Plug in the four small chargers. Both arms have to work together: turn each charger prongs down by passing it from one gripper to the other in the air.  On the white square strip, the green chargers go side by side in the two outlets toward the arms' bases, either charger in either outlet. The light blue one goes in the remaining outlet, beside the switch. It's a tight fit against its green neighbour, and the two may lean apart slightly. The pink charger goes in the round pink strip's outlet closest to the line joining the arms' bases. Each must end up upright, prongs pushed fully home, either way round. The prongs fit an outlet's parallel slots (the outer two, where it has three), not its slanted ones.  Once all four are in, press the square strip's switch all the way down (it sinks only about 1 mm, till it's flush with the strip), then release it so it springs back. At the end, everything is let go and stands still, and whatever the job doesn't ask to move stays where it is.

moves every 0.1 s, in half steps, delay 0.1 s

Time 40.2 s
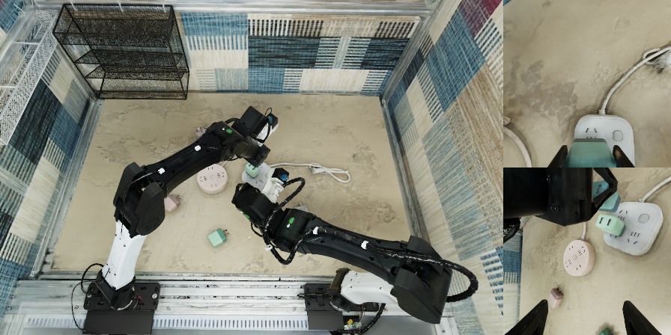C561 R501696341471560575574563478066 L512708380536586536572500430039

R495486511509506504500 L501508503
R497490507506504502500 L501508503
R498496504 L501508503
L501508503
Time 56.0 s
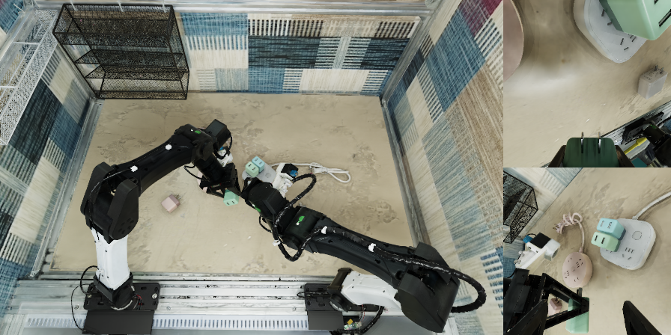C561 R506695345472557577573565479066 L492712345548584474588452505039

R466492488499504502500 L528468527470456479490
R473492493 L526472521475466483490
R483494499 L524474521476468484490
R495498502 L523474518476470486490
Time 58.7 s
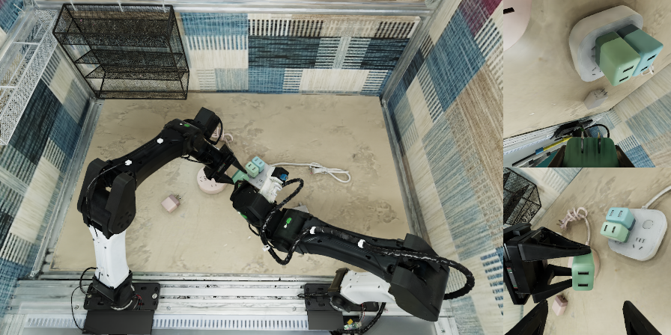C561 R500694343473557578572565478066 L498705356570568480564451559039

hold
hold
hold
hold
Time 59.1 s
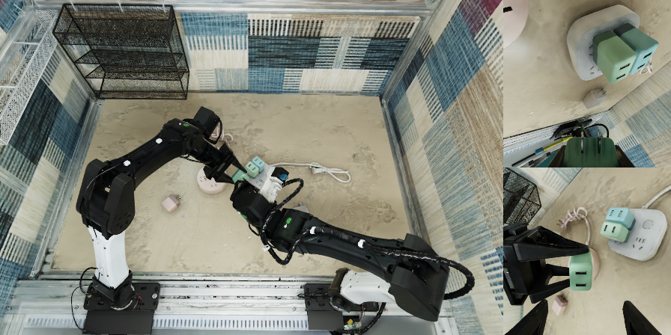C561 R500694343473557578572565478066 L498704356571568481564450559039

hold
R481504525501494509500
R463506547501488518500
R460506550503486519500
R471514549502490512500
R478522543501492503500
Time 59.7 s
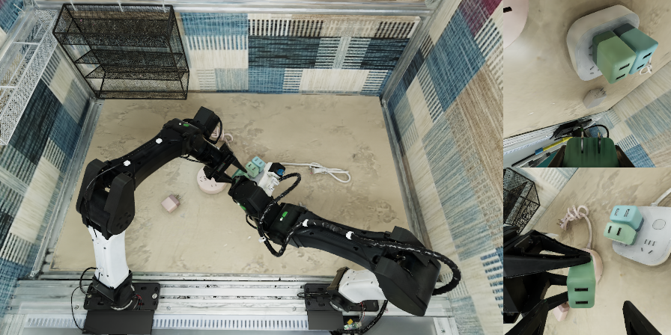C561 R498698349470557576570567477066 L498704356571568481564450559039

R485518531
R489506521
R491488511505496504492
R492484510507496505492
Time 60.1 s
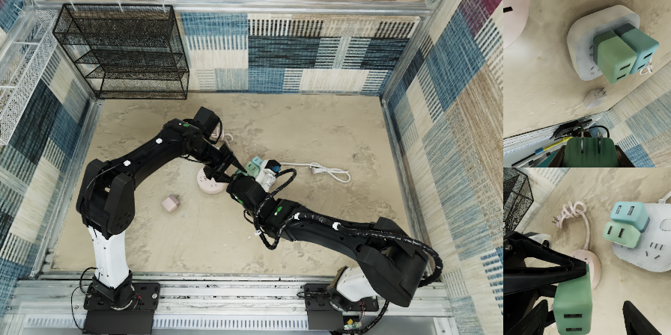C561 R496702352470559575572566477064 L498704356571568481564450559039

R494486508505498504485
R495490507505498504489
R498492506503498503484
R498494506503498503489
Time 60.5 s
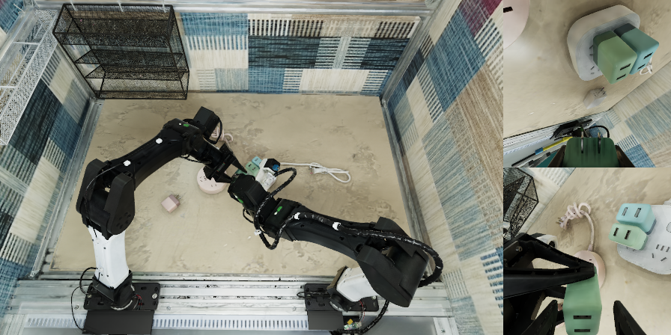C561 R495701352468557576571567479046 L498704356571568481564450559039

R501498503502498501460
R500500500500500500462
R498500499500500500475
R498502499500500500475
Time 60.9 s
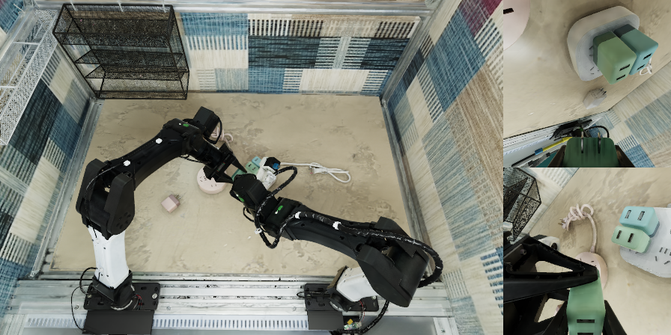C561 R495700353467556576571568480026 L498704356571568481564450559039

R500502500500500500475 L500500500499502502521
L497500501499502502521
L497500501499500502519
hold
R507526483491492496490 L474492494494500508500
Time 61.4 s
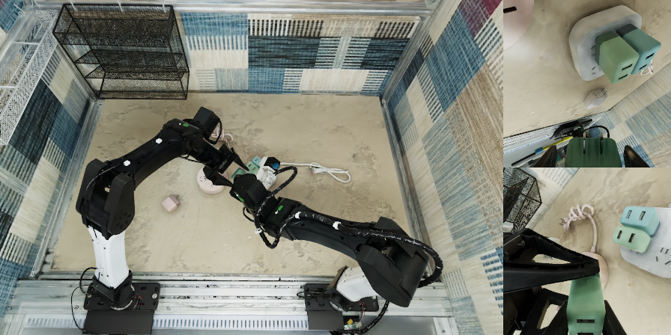C561 R495700353467556576570568480026 L498704356570568481564451559059

R516552468482482492490 L450484486488500514500
R524552469477472482490 L429480494499510517500
R531538478478466476490 L418482505515522515500
R529514488481460473490 L422496500528534516500
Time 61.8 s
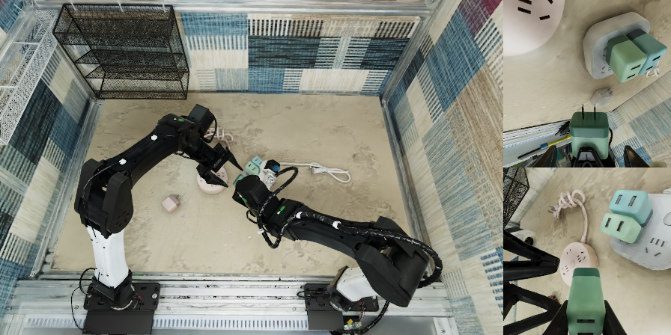C561 R497706351464563569575563481026 L492703356566572479567455559059

R524500490482456471490 L428512490532542517500
R519490491484454472490 L433522483534548518500
R518490488483452469490 L435522484534550518500
R524502484481452466490 L431524489535548519500
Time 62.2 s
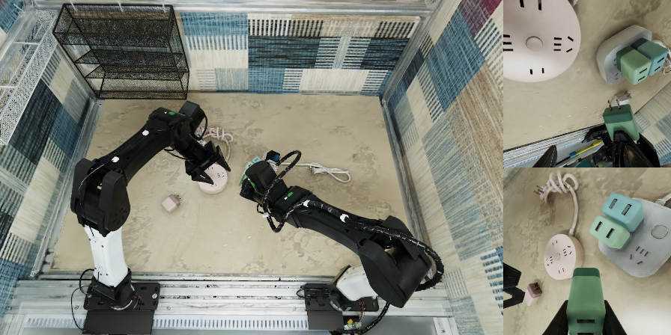C561 R501707352462573557585552490026 L482704356557579479580453538059

R527512481479452463490 L429526488535548519500
R530522480477452462490 L427530487535548521500
R531524478475452461490 L429530488535548521500
R533520479475452461490 L428530490535548521514
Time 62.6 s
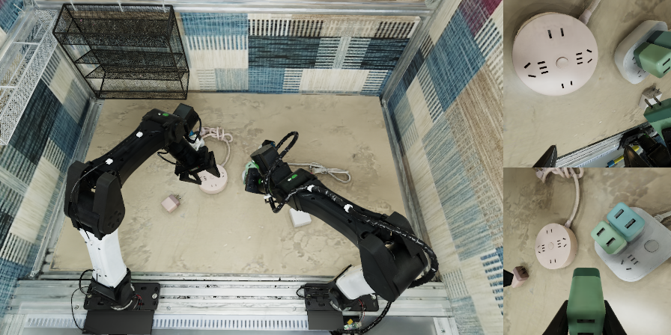C561 R504705354463581545592539506026 L473708355546587482589456511059

R533516479475452461490 L430530492536548522514
R534516480475452461490 L430530497536548522508
R538516477473452461490 L431530499538546522500
R540518476474452459490 L431530499538546522500
